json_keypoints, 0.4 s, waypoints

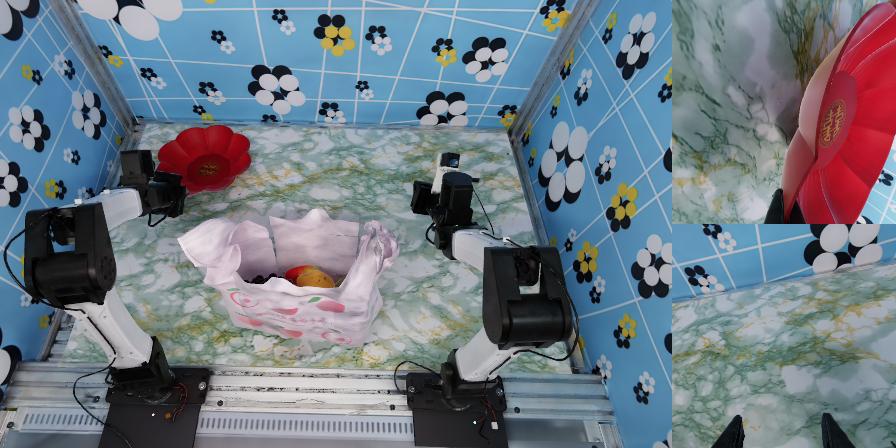R 447 -267 117, 87 12 -48, 1 -98 -21, 46. L 454 337 61, 63 -13 -76, 75 -14 65, 3. Camera -137 -49 900, 52 0 -86, 2 -100 1
{"right": {"points": [342.2, -280.9, 173.9, 446.1, -234.8, 123.5, 447.1, -298.8, 109.5]}, "left": {"points": [378.0, 353.4, 152.0, 462.7, 335.8, 68.1, 445.7, 338.9, 53.4]}}

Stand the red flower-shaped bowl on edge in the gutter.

{"right": {"points": [368.4, -258.0, 188.5, 450.1, -193.1, 120.8, 448.5, -252.5, 93.5]}, "left": {"points": [381.9, 313.0, 166.1, 458.9, 268.6, 84.8, 446.0, 275.8, 71.2]}}
